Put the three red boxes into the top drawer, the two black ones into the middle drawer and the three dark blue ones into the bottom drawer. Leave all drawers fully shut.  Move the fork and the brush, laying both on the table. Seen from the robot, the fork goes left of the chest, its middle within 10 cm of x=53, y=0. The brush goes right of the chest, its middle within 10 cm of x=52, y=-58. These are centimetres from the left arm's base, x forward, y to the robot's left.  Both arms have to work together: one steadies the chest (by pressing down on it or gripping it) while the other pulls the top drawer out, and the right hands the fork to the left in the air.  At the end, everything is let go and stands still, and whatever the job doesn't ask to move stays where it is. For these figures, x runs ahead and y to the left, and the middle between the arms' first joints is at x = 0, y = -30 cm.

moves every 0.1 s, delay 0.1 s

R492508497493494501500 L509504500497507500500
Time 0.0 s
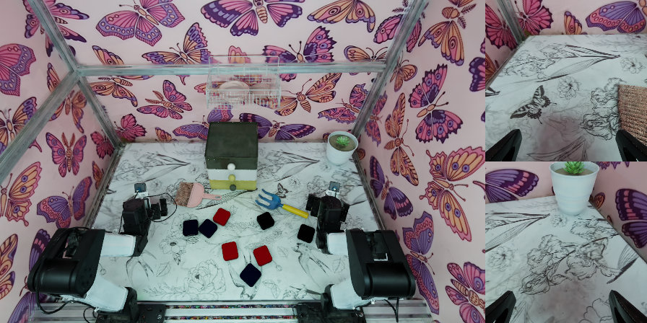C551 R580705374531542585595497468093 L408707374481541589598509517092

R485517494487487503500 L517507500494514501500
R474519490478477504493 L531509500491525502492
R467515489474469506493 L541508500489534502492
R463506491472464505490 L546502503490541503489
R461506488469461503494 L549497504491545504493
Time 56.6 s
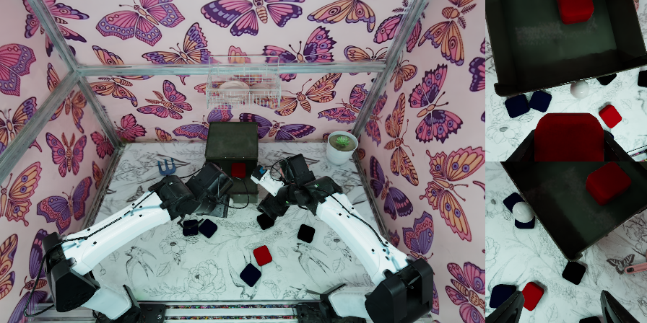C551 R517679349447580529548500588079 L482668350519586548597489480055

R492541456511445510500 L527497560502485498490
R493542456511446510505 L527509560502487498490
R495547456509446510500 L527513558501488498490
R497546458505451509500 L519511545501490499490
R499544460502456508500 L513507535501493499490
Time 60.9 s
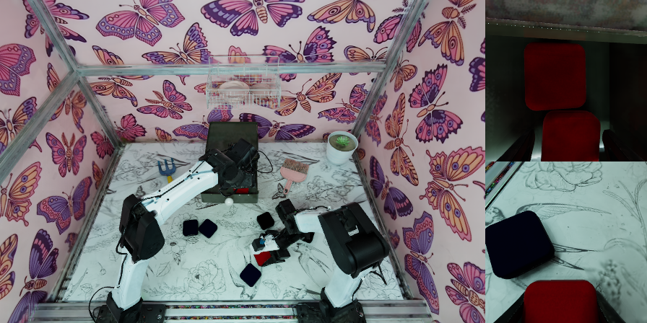C551 R512725324434570474463500593060 L497684377515589544599484498066

R508481498498498496490 L489456489514495503500
R508470500499499497490 L488450478517495503500
R505469507 L482452460521495503500
R504475508502500498490 L477457450525494503500
R504487507502500498490 L467481447525494504495
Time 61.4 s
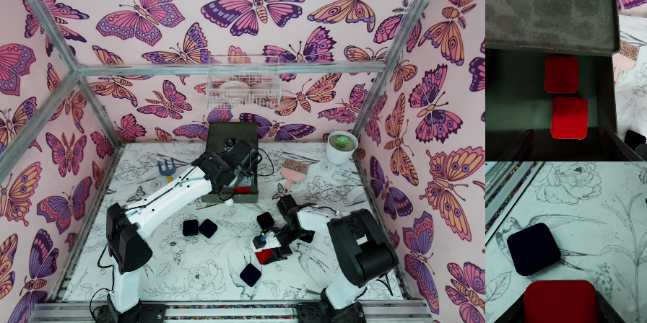C551 R513717323435571472461500592060 L494670370510579560599488500066

R503495507 L462497452526495503495
R503498507 L456517461523496504495
R502499509 L455526468521496504500
R502499509503501499490 L463525476515498504500
R502499509503501499490 L472523480509500505500
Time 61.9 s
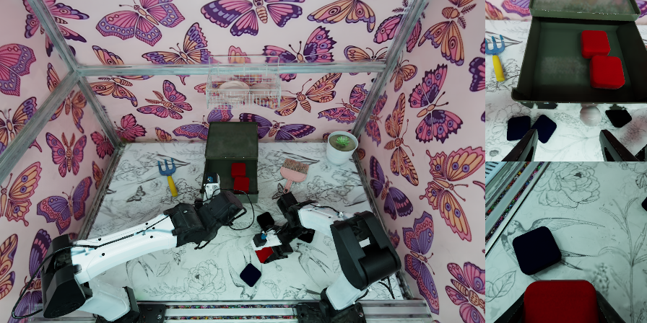C551 R513715323435571472461501592060 L477676349503563578600497499060

R502499509503501499490 L485510489506501503500
R502499509503501499490 L492504495504501502500
R501499508 L496500497502501502500
R501499506 L496501497
R500500503 L495503496500501503500
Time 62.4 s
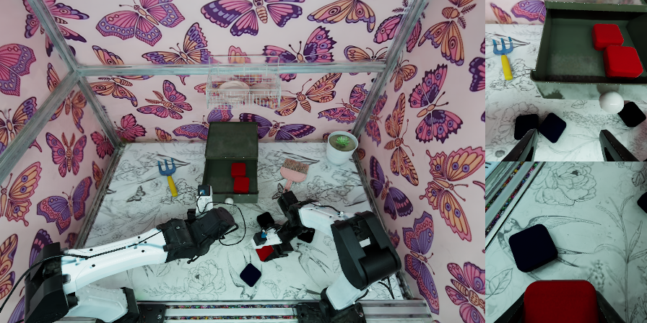C551 R514714325436572474462500592060 L473679346502558582600498500060

L495503496500501503500
L495503496
L496503497
L498502498
L499502499
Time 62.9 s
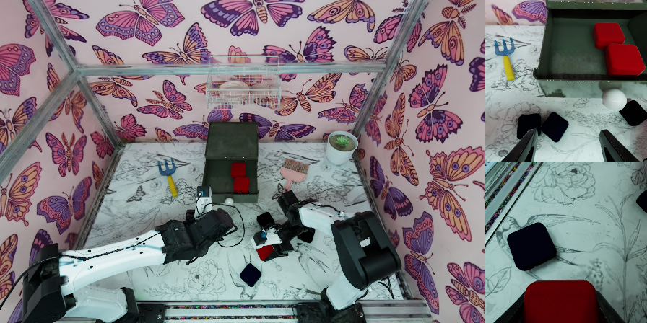C551 R514715325436572474462499592060 L472679346501557582600499499060

L499502499
L499502499
L499502499
hold
hold
R496492498496502499490 L493501499
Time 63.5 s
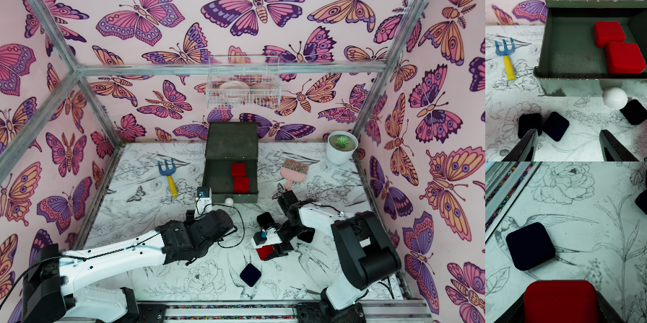C551 R514715325436572474462499592060 L472680345501557582600500499060

R491484496493504499490 L486501497500501501500
R484465500491508499490 L472501495
R478450501489510500490 L464499494
R473435506490513501490 L465498497
R470429508489514502490 L474498499
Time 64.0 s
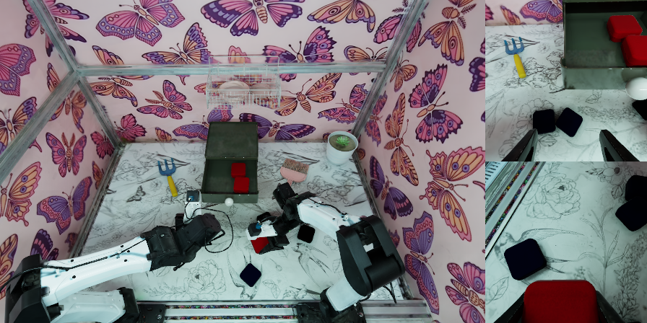C551 R509704329434572478467499594060 L462680343500557582600502499060

R469431509488514501490 L488500500
R468436511488514500490 L497502501498501499500
R467443518490514501490 L502502501
R465452525491514501490 L503503501
R462471542493513502490 L503503501
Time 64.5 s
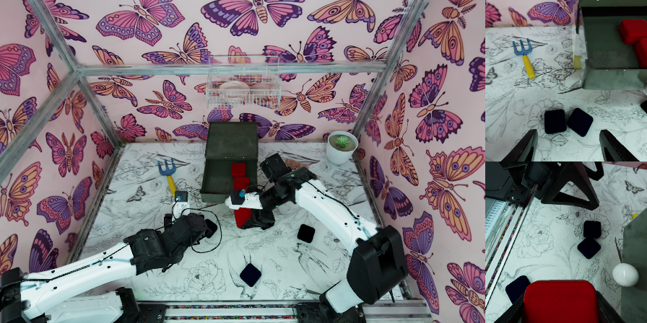C551 R493671339427567488482498598060 L456679342500556583600502499060

R458485556496513503490 L503502501
R457502567497513503490 L503502501
R456511573498513504490 L503502502
R457516571499512503490 L502501502
R458517568500511502490 L502500501
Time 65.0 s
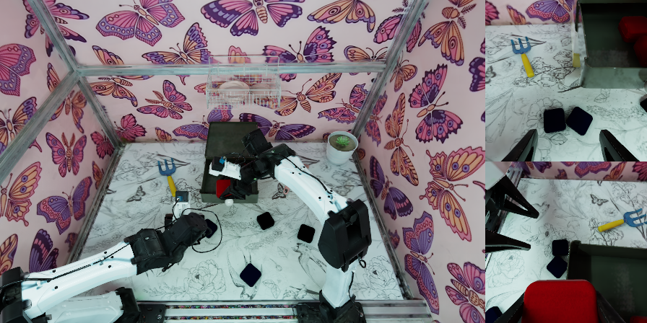C551 R479668361424564496495501600060 L457680343500557582600502499060

R466523554501509499490 L502498501
R473530542502507496490 L501497501
R485544522501503492490 L501497501
R493554510501500489490 L501497501
R496551504500500490490 L501497501
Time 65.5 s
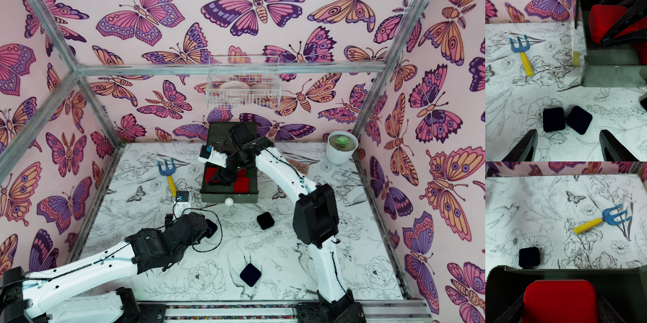C551 R470680378427568502503500600060 L457680343501558581600501498060

R497547501500499491490 L501497501
R496537501500499493490 L501497501
R495529501500499495490 L501497501
R495522501500499497514 L501498501
R496520501499499498513
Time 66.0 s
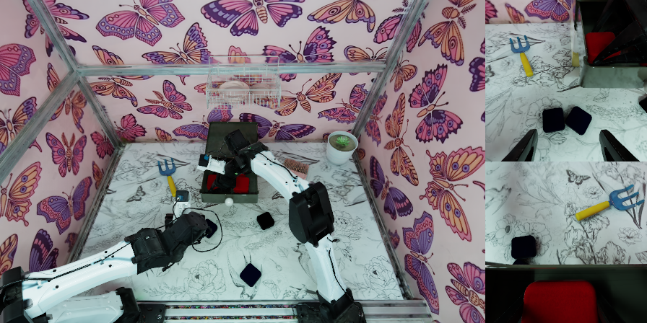C551 R470687378432573501503500600060 L457680343501558582600501498060

R496519500499499498511
R496516501
R497500501499500502500
R498484502499500506500
R498471502499500509500
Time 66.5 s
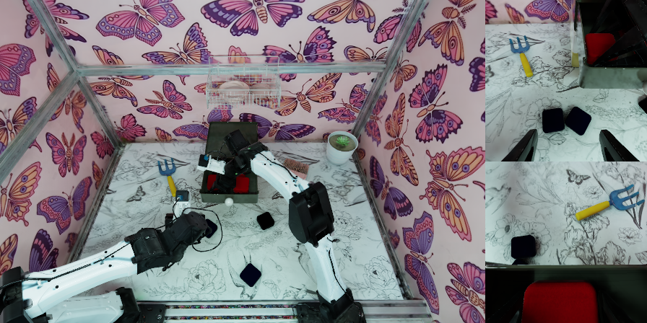C551 R470687378431573501502500600071 L457680343501558582600501498060

R498458501499500513500
R509451500501504513500
R519448498502508512500
R539453491503514509500
R553462487503518506500
